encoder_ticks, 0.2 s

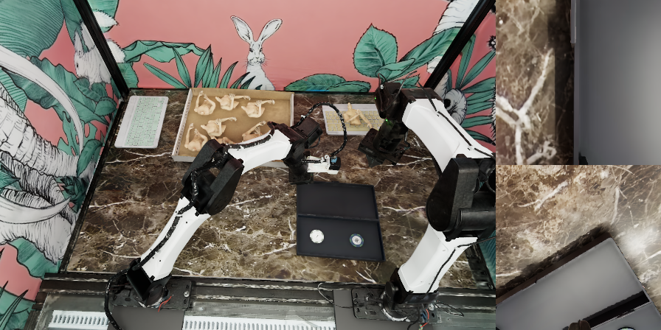R joints 6 106 91 -74 0 41, 348 -274 132, 0 -1 -100, -60 -80 0, 0. L joints -43 141 116 -47 17 45, 348 -113 18, -2 -42 -91, -100 4 0, 3. Camera -119 46 831, 54 3 -84, 5 -100 -1
2113,3256,3084,1202,2052,2516,0,1557,3653,3363,1510,2246,2565,3

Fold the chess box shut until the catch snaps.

2113,3256,3084,1202,2052,2516,0,1552,3634,3338,1532,2230,2567,0
